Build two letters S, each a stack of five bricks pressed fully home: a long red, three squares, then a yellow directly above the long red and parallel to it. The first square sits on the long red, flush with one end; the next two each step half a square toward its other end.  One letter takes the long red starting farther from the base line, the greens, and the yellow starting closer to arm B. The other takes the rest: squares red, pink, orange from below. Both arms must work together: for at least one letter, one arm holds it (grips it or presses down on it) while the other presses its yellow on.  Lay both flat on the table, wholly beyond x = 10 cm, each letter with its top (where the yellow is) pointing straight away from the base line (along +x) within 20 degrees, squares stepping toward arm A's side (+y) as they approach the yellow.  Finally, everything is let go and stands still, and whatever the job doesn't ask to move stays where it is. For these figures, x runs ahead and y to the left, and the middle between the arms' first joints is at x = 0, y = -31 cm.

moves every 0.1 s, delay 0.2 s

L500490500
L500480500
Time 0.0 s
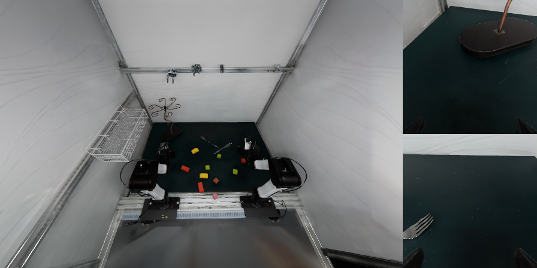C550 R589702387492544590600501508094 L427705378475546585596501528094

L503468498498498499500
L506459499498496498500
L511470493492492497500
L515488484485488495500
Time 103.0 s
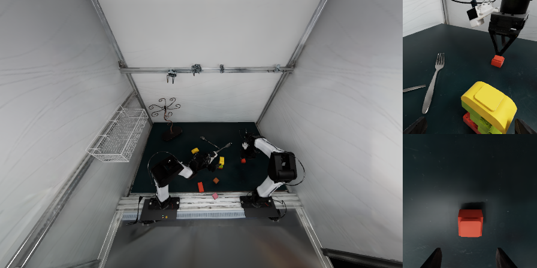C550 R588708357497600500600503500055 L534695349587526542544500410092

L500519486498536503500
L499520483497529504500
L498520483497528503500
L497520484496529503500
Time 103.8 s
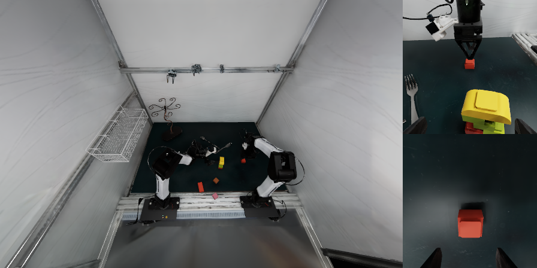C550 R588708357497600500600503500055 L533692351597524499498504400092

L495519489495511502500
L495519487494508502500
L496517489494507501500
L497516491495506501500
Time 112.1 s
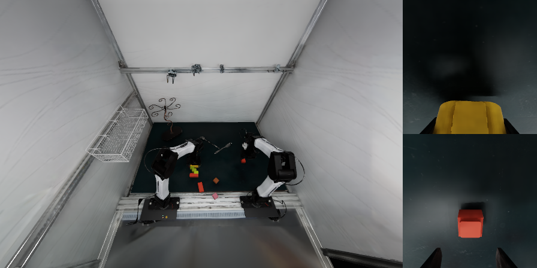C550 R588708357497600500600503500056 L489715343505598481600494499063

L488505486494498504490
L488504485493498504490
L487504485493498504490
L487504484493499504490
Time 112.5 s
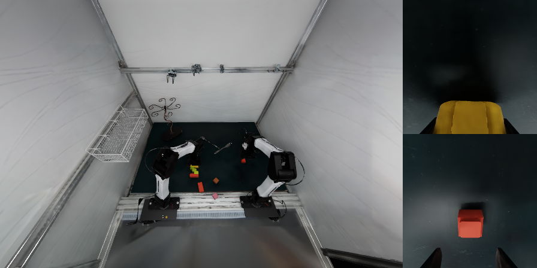C550 R588708357497600500600503500056 L490716343505598481600494499063

L488503486494499504490
L491501488495500503490
L493500490496500503490
L495500493497500502490
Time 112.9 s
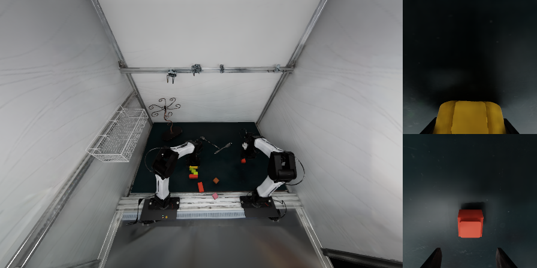C550 R588708357497600500600503500056 L488717342504598478600496500063

L498499498
L501499502
L502499503
L502499503
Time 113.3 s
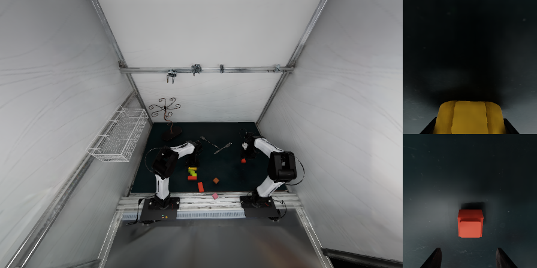C550 R588708357497600500600503500056 L486718339502597474600498501063

L502499503
L502499503
L502499503
L502499503
L502499503
L502499503
L501501503
L501502502500500500490
L501503502
L500504501
L500503501
L501502501
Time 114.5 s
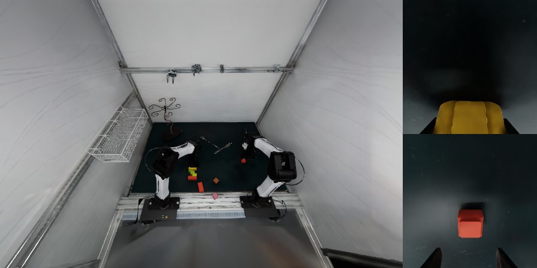C550 R588708357497600500600503500056 L486718339502597474600498501063

L500502501500500500519
L501502501500500500519
L500502501500500500517
L500502501
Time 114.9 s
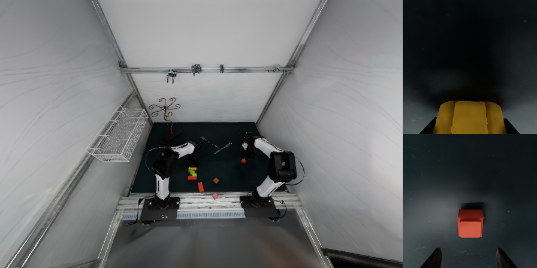C550 R588708357497600500600503500056 L486718339502597474600498501072

L500502501
hold
L500492501
L500483500
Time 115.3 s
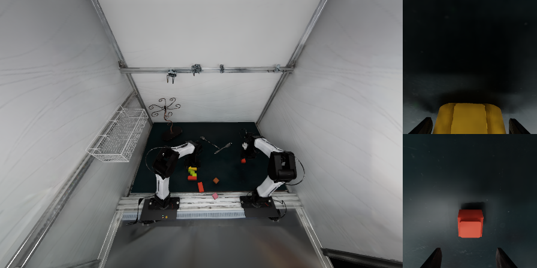C550 R588708357497600500600503500056 L486718339502597474600498501080

L500469499
L500458496
L502455486501498501500
L505455476503497500500
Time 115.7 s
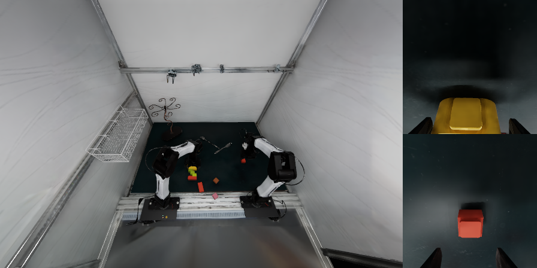C550 R588708357497600500600503500056 L487714341502597475600498501080

L509466463505494501500
L514478455507493501500
L510491459506492502500
L511498463507490501473
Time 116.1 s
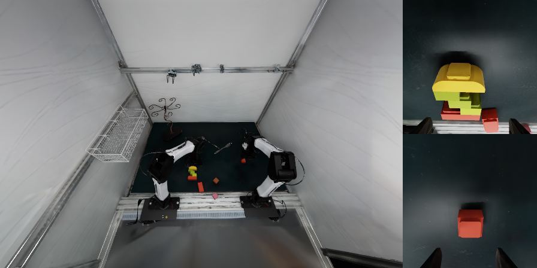C550 R588708357497600500600503500056 L490704336504598480600497503080

L515501467510488501473
L515501467511488500485
L516502469511489500500
L513503477510489499500
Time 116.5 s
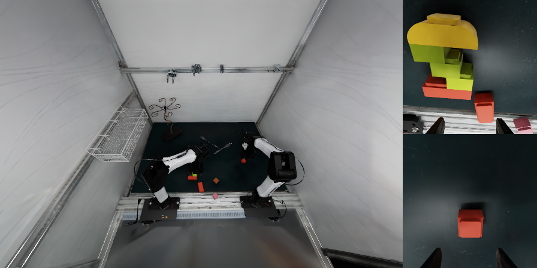C550 R588708357497600500600503500056 L495704322502599484600499508054

L510504482509489499500
L507504486509490499500
L505501490508492499500
L504501492507494499500
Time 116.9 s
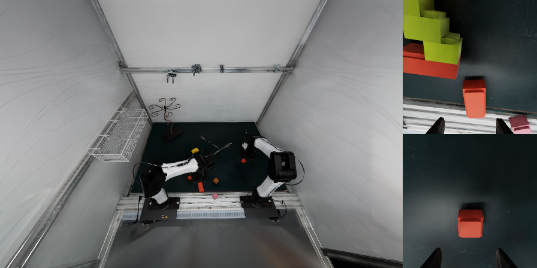C550 R588708357497600500600503500056 L499705313502600492599499515054

L503501495506495499500
L501502494505496499500
L500502494505497500500
L500502493505497500500
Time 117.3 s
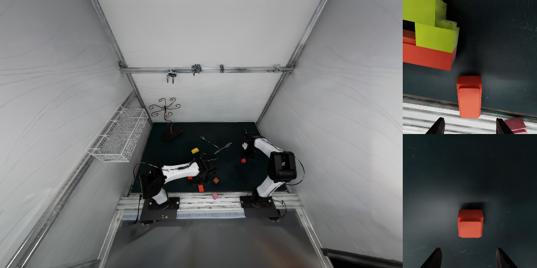C550 R588708357497600500600503500056 L501707310502600496598499520054

L500502493505498500500
L499502495504498499500
L498501498503499499500
L497499500503499499500
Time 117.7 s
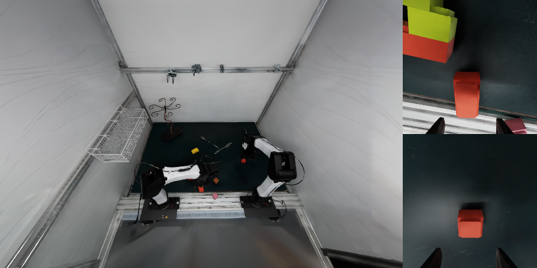C550 R588708357497600500600503500056 L503708308502600498598498522054

L497498500
L496498499
L496498499
L497498499
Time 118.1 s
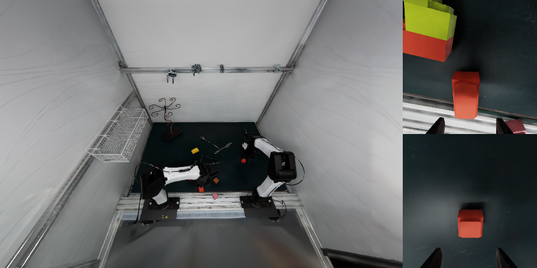C550 R588708357497600500600503500056 L503708308502600499597498523054

L499498500
hold
hold
hold
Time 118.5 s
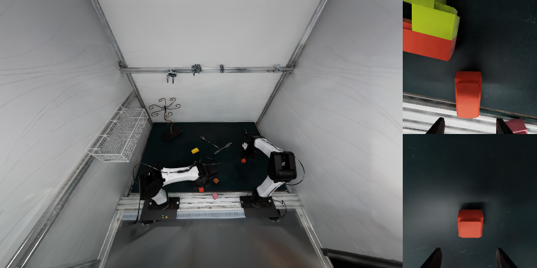C550 R588708357497600500600503500056 L502708308503600501597497523054

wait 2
L499506499
L499512498
L499520497499501500500
L501524498
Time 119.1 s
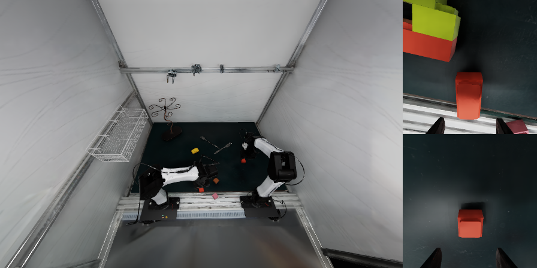C550 R588708357497600500600503500056 L502709307503600501597497523054

L503524499
L504524500
L504520500
L504516500
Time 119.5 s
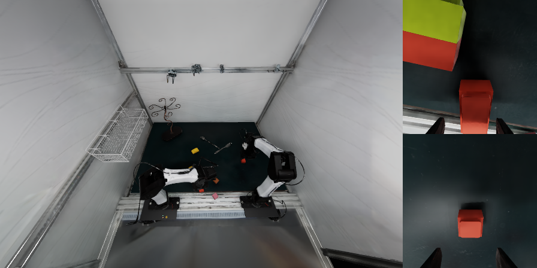C550 R588708357497600500600503500056 L500715307503600501597497523054

L503510500
L502508500
L501507499
L499507498
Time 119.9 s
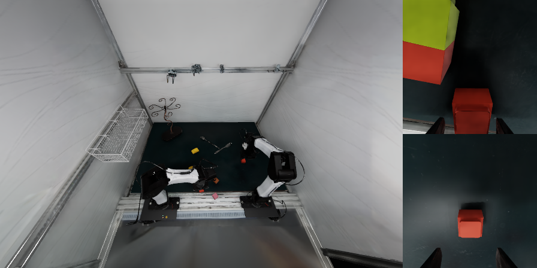C550 R588708357497600500600503500056 L501717307504600502597495523054

L498507498499501503500
L498507498498501503500
L498506498
L499503499
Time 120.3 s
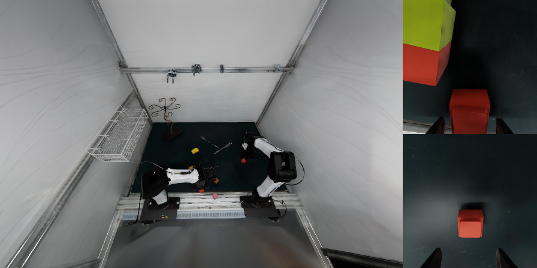C550 R588708357497600500600503500056 L501718307504600502597496522054

L501500500500500500460
L501500500500500500460
L501500500500500500464
L501500500500500500469
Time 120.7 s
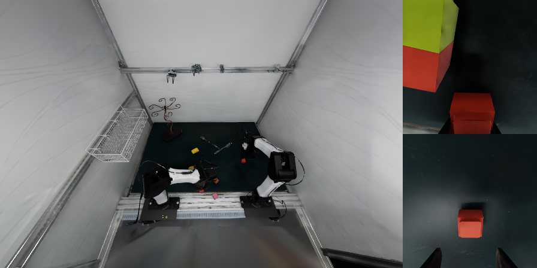C550 R588708357497600500600503500056 L501719307502600501597497522033

L501499500500500500469
L501499500500500500469
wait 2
L501490500
L501481500
L502468502
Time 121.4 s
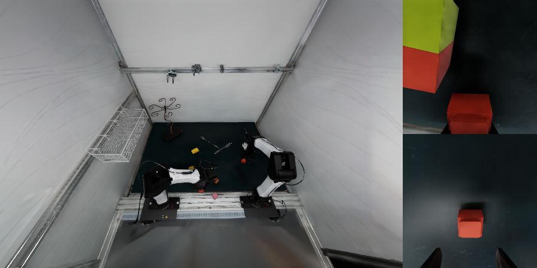C550 R588708357497600500600503500056 L501719307502600501597498522031

L502458504500501499490
L504457514500502499490
L504462523500504499490
L505476533500505500490
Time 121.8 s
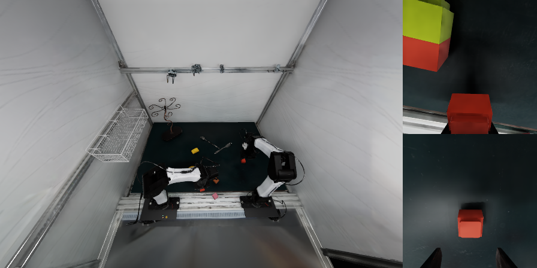C550 R588708357497600500600503500056 L503712308502600501598498522031

L505489538500507502490
L505499535499508503490
L508500537499509502490
L510498539500509501490
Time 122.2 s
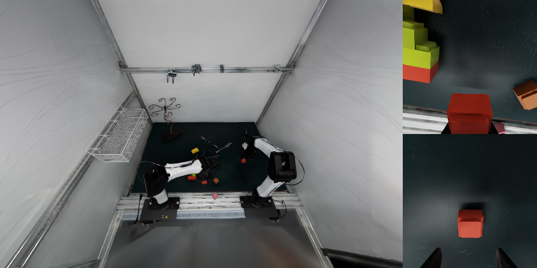C550 R588708357497600500600503500056 L507705318504600502598496519031

L512498541501509500490
L512501541501509500490
L511503541501509500490
L511503539501509500490
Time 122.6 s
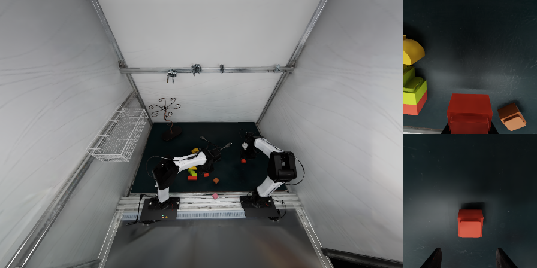C550 R588708357497600500600503500056 L512706332503600501599497512031

L509507536501508500490
L507510530500507500490
L505511525500506500490
L504507518500504500490
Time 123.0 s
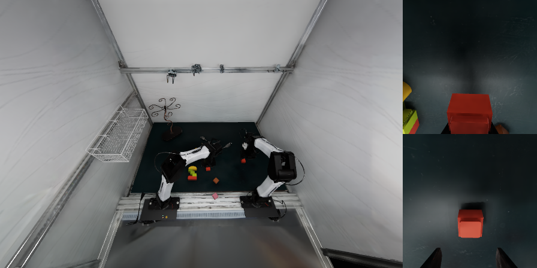C550 R588708357497600500600503500056 L516709344503600501600497505031

L504507513501503499490
L504507511
L503509511
L502510511
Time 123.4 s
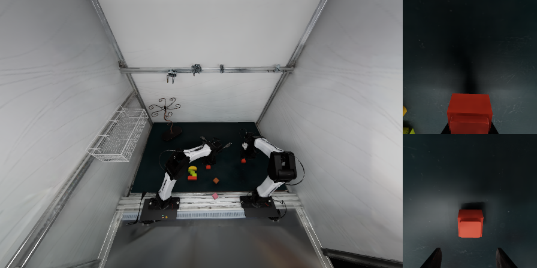C550 R588708357497600500600503500056 L517712347502600500600498502031

L502509511
L501508509
L501509507
L500510506
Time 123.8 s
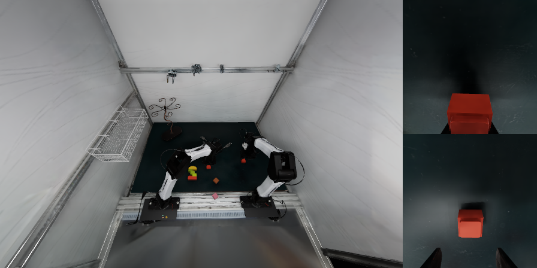C550 R588708357497600500600503500056 L517715348503600501600497501031

L499510504
L497509503
L497507502
L497505503
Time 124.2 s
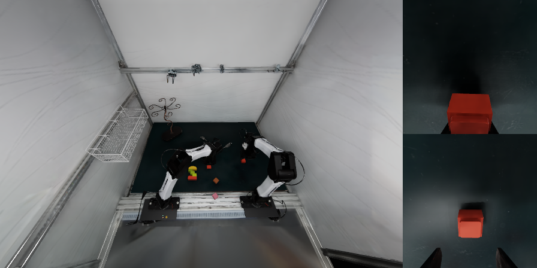C550 R588708357497600500600503500056 L518717349504600502600496501031

L496505502
L496505502
L496504502
L498502502
